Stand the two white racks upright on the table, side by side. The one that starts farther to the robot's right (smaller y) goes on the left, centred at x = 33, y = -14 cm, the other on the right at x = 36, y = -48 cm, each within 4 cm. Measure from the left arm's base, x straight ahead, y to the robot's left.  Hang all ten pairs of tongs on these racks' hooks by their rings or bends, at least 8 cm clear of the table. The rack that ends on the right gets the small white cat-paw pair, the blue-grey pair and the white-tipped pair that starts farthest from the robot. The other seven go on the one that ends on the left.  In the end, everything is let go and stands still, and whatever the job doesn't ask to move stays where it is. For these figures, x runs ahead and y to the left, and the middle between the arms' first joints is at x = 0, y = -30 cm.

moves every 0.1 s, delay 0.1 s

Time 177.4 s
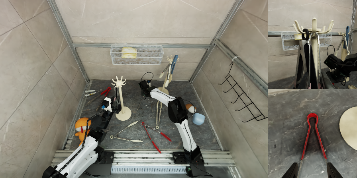C550 R535708409513578561598499479050 L475641350537470588592501461021

L498515494
L499517492
L498518490
L498520491496500502490
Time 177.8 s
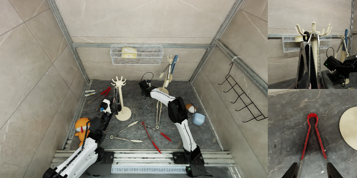C550 R535708409513578561598499479050 L473640348536465587592500462021

L499524492494501503490
L503538498488501506490
L506547504481501509490
L508552508477501511490
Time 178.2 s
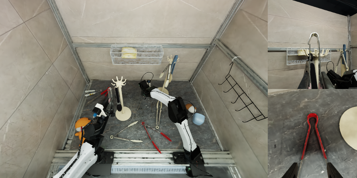C550 R535708409513578561598499479050 L469628339532449580593499462021

L510552512475501512490
L510548515474501512490
L510546516474501512490
L510545515474500512490
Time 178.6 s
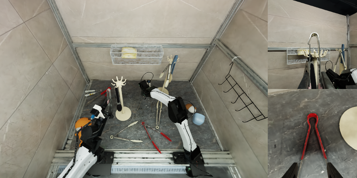C550 R535708409513578561598499479050 L468627336533452581592499462021

L510545515473500513490
L510545516473500513490
L510545516473500513490
L510546516473501513490
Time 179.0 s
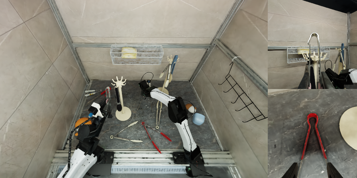C550 R535708409513578561598499479050 L468623335534457584592499462021

L510546516472501514490
L510544515472501514490
L510545515472501514490
L511547517471501514490
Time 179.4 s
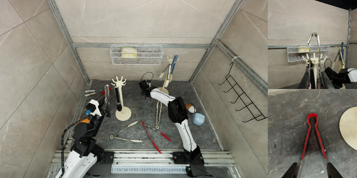C550 R535708409513578561598499479050 L467618334535463586592499462021

L511551519470501514490
L512551519470501514490
L511550518471501514490
L511549517472501514490
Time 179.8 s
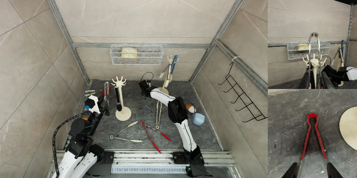C550 R535708409513578561598499479050 L468614334536472589592499462021

L510548518472500514490
L510547519471500514490
L510548520473500513490
L511551520474500513490
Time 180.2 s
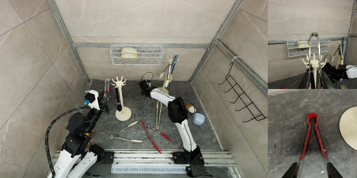C550 R535708409513578561598499479050 L468610336537480591592499462021

L511556519476500512490
L510555518478500511490
L509554516480501510490
L508552515481501510490
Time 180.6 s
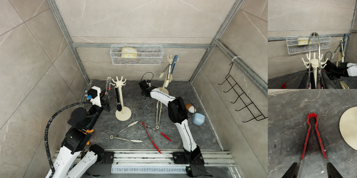C550 R535708409513578561598499479050 L469611338537487592593499462021

L508550513482501509490
L508549512482501509490
L508548510483501509490
L507547510483501509490
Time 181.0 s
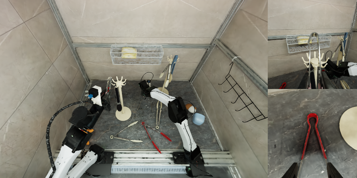C550 R535708409513578561598499479050 L469612339537488592593499463021

L507547510483501509490
L507547510483501509490
L507546509484501508490
L505540506486501507490
L503533503488501506490
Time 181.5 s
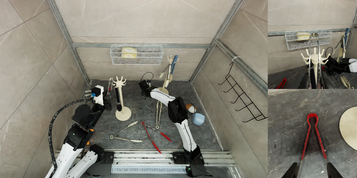C550 R535708409513578561598499479050 L470617342537494593593499463021

L502525501491501505490
L502517500494501503490
L501510500496500502490
L500504500
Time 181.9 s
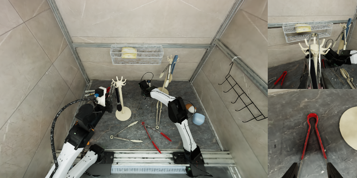C550 R535708409513578561598499479050 L471624342538504592593500462021

hold
L499497500
L499496500
L499496500
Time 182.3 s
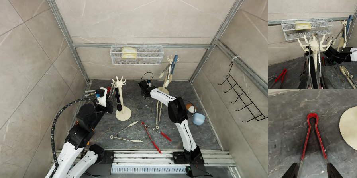C550 R535708409513578561598499479050 L471625342538506592592500462021

L500496499
L500496499
L499496500
L498496500
L498496500
L499496500
L499496500
L499496500
L500497500
L500497500
L500500501
L501502501
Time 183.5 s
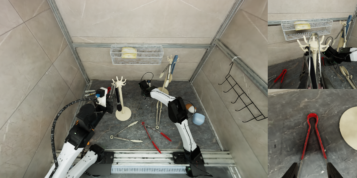C550 R535708409513578561598499479050 L472625342538506592592500462021

L501506501
L501510502
L501515502
L501519502
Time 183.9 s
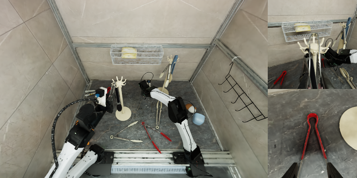C550 R535708409513578561598499479050 L472624342538504592592500462021

L500519501
L500517500
L500513500
L500513500
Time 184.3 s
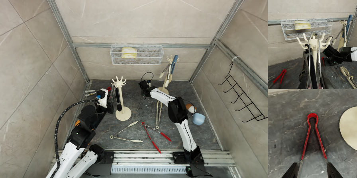C550 R535708409513578561598499479050 L472628342538504592592500462021

L500514501
L501516501
L501516502500501500490
L501513502
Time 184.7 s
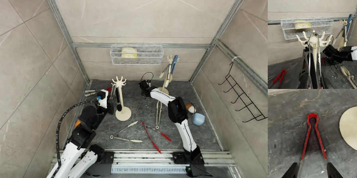C550 R535708409513578561598499479050 L472629343538504592592500462021

L501510501
L501507500
L501508500
L501509500
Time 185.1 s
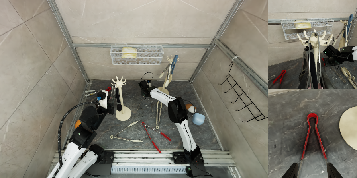C550 R535708409513578561598499479050 L472630343538503593593500462021

L501510499
L501508499
L501505499
L501503500
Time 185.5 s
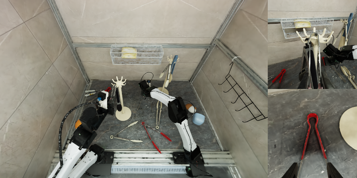C550 R535708409513578561598499479050 L472632343538503592592500462021

L500502500
hold
hold
hold
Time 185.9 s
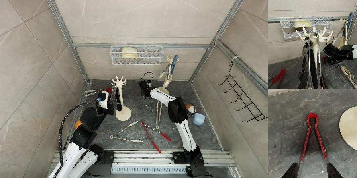C550 R535708409513578561598499479050 L472632343538504592592500462021

hold
L501502501502500500490
L503504503504500499490
L503504504505500498490
L502500504506499498490
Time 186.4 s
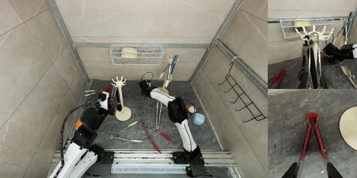C550 R535708409513578561598499479050 L472634344538503592592500461021

L501495503508499497490
L501494502508499497490
L501495502509500497490
L501494503509500497490
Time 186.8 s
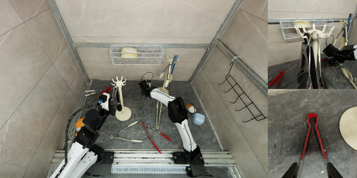C550 R535708409513578561598499479050 L473636345539498592592500461021

L501495503509499497490
L501494503509499497490
L501494503509499497490
L501494503509499497490
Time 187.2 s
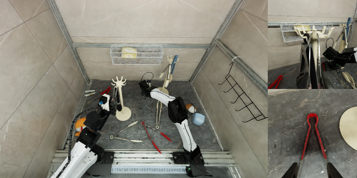C550 R535708409513578561598499479050 L473636346538491592592500461021

L501495503508500497490
L501496504508500497490
L501496504507500498490
L501496503507499498490
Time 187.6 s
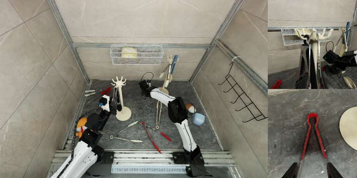C550 R535708409513578561598499479050 L474637346538484591592500461021

L501496503507499498490
L501496502506500498490
L501497503506500498490
L501497502506500498490
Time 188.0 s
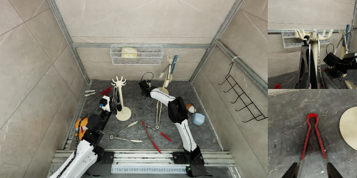C550 R535708409513578561598499479050 L474637347538478590592500461021

L501498502504500499490
L500498501503499499490
L500497501
hold
